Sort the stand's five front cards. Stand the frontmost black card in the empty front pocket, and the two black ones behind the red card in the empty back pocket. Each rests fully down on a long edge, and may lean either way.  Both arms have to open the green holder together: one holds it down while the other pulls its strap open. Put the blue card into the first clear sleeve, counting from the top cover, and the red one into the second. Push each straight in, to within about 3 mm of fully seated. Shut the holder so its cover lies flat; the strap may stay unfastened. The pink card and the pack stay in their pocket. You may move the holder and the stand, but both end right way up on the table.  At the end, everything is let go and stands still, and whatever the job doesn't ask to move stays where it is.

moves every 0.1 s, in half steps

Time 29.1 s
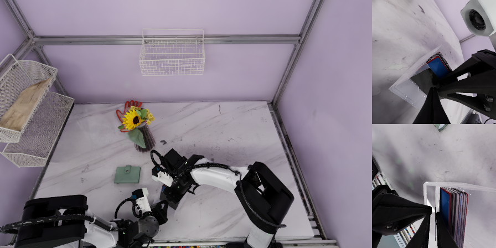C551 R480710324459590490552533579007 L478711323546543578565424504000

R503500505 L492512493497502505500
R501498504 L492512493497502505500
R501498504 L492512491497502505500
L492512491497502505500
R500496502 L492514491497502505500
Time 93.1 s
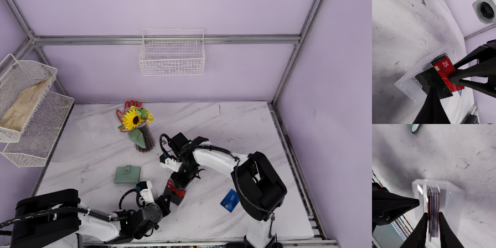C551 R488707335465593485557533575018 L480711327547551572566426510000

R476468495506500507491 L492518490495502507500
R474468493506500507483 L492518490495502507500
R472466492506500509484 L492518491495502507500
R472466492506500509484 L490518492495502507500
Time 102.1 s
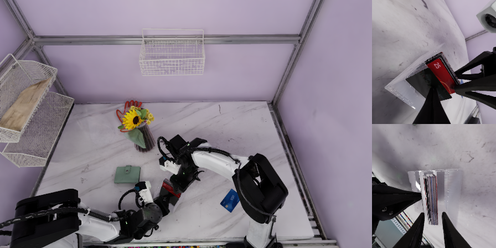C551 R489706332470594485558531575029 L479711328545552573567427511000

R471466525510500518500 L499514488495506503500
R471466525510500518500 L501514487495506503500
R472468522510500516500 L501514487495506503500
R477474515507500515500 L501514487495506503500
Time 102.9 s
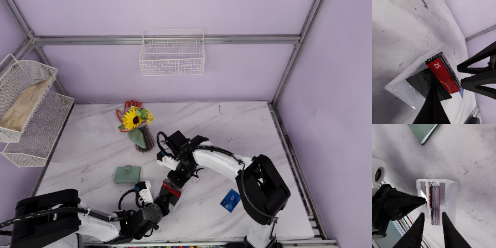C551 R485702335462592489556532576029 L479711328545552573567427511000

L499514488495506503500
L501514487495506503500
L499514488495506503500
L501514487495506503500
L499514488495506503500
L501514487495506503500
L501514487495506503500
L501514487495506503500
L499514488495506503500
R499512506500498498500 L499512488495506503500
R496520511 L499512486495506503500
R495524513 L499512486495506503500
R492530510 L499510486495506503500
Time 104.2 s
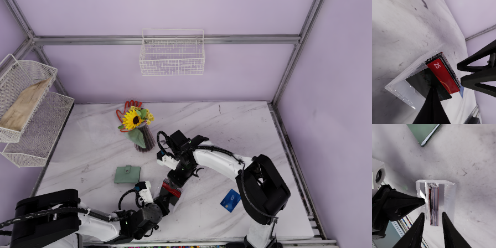C551 R485702336462592489555532577029 L479711328545552573567427511000

R493534504 L497510486495506503500
R494534499 L497508486495506503500
R495538495 L497510486495504503500
R496544489495498495500 L497510486495504503500
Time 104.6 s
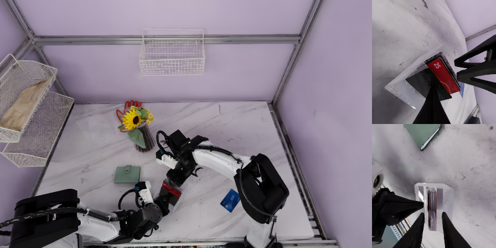C551 R483703337460591491555531578029 L479711328545552573567427511000

R499548486492498493500 L497508488495504503500
R501546485492498493500 L497508488495504503500
R501538485492498493500 L497510488495504503500
R501534485492498493500 L497508488495504503500
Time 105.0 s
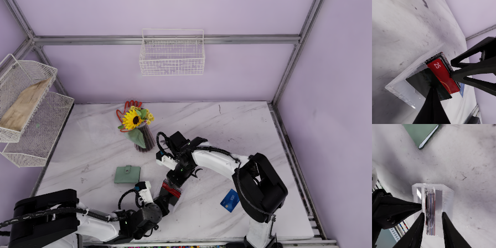C551 R483705337460591491555531578029 L479711327545552573568427511000

R501532485492498493500 L498508490497504503500
R503532485492498493500 L498508490497504503500
R503532485492498493500 L498508490497504503500
R503528485492498493500 L498508490497504503500
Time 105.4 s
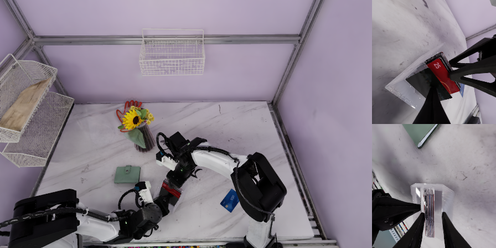C551 R483706337461591491555531578029 L479711327545552573568427511000

R503524485495498495500 L498508490497504503500
R503522487495500495500 L498508490497504503500
R503522487495500495500 L498508490497504503500
R503522487495500495500 L498508490497504503500
R503522487495500495500 L498508490497504503500
R503522487495498495500 L498508490497504503500
R503522487495498495500 L498508490497504503500
R503522487495500495500 L498508490497504503500
R503522487495500495500 L498508490497504503500
R503522487495500495500 L498508490497504503500
R506514490495500495500 L498508490497504503500
R507506494495500495500 L498508490497504503500
R509498496495500495500 L498508490497504503500
R512490499495498495500 L498508490497504503500
R507488496495498495500 L498508490497504503500
R502488491 L498508490497504503500
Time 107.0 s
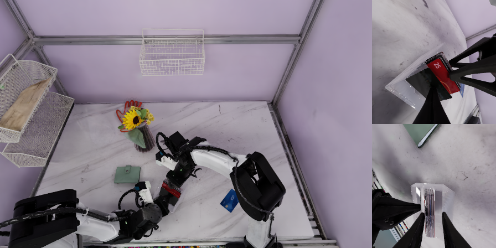C551 R483706337461592490554532578029 L479711327545552573568427511000

R502488489 L498508490497504503500
R502488489 L498508490497504503500
R502488491 L498508490497504503500
R502488491 L498508490497504503500
R502488491 L498508490497504503500
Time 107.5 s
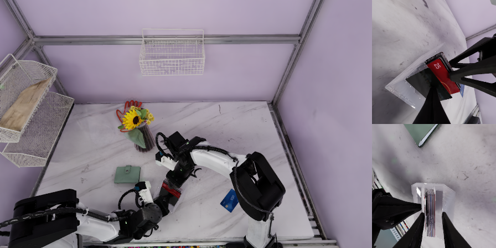C551 R483706337462592489554532578029 L479711327545552573568427511000

R503488493 L498508490497504503500
R503490497 L498508490497504503500
R501492504 L498508490497504503500
R496490511505504503500 L498508490497504503500
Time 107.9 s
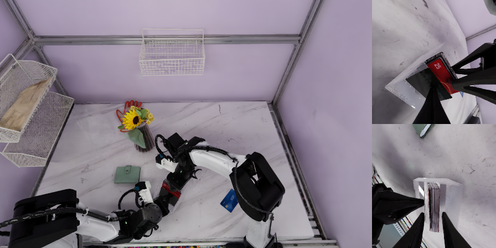C551 R484706334465592485555533577029 L479711327545552573568427511000

R493490514507504505500 L498508490497504503500
R493490514507502505500 L498508490497504503500
R495490513507502505500 L498508490497504503500
R496492511505500503500 L498508490497504503500
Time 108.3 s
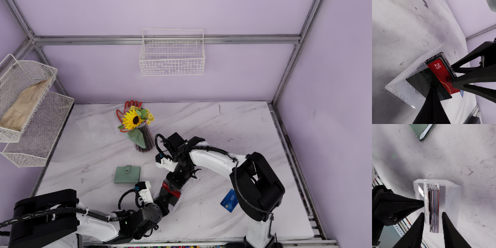C551 R484705334464592486555533577029 L479711327545552573568427511000

R498492509 L498508490497504503500
R497492507 L498508490497504503500
R501496504 L498508490497504503500
L498508490497504503500
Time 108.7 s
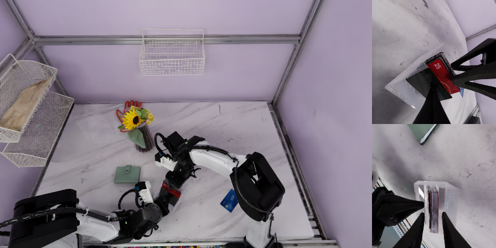C551 R483705335463592488555532577029 L479711327545552573568427511000

L498508490497504503500
L498508490497504503500
L498508490497504503500
R502502500 L498508490497504503500
R499508496 L498508490497504503500
R497514495 L498508490497504503500
R498520492 L498508490497504503500
R500526492 L498508490497504503500
R501530487 L498508490497504503500
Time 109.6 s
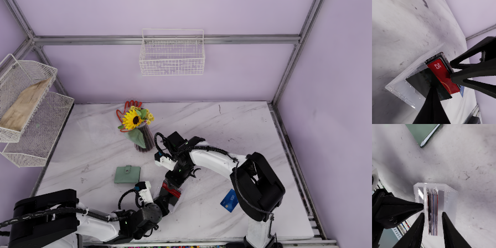C551 R483705336462592489554532578029 L479711327545552573568427511000

R501532484 L498508490497504503500
R501530484 L498508490497504503500
R502526483 L498508490497504503500
R503522487 L498508490497504503500
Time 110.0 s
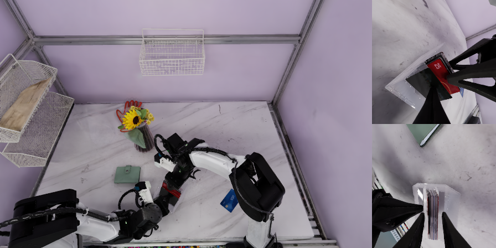C551 R482706336461592490554531578029 L479711327545552573568427511000

R505522487 L498508490497504503500
R505522487495502495500 L498508490497504503500
R505522487495502495500 L498508490497504503500
R505518487495502497500 L498508490497504503500
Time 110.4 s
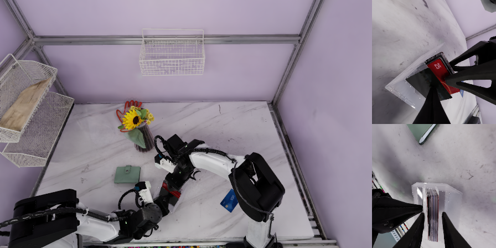C551 R483708335462592489555532578029 L479711327545552573568427511000

R502512491 L498508490497504503500
R501508496 L498508490497504503500
L498508490497504503500
L498508490497504503500
